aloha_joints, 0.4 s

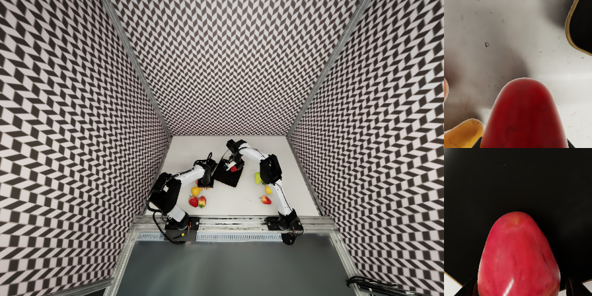R joints 34 136 118 -72 -1 -90, 380 -42 45, -1 -1 -100, 83 56 -2, 61. L joints -31 91 53 -52 -1 -30, 220 171 42, 0 0 -100, -4 -100 0, 53. Camera -118 59 882, 63 1 -78, 0 -100 -1
[-0.547, 1.591, 0.932, -0.901, -0.021, -0.516, 0.58, 0.593, 2.368, 2.064, -1.261, -0.013, -1.575, 0.67]

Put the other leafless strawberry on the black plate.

[-0.587, 1.528, 1.146, -1.152, -0.039, -0.579, 0.55, 0.593, 2.202, 1.990, -1.348, -0.016, -1.382, 0.66]
